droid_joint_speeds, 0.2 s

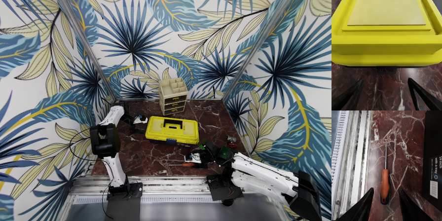R joints 44 54 28 -37 -21 -38, 110 -113 70, 3 54 -84, 100 -6 0, 53. L joints 1 119 98 -80 43 108, 360 197 121, -14 -69 -71, -98 21 0, 90. Camera -28 79 797, 62 -7 -78, -9 -100 2

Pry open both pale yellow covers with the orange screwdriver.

[0.38, 0.43, -0.21, 0.75, 0.18, 0.39, 0.50, 0.00, 0.00, 0.00, 0.00, 0.01, 0.00, 0.05]
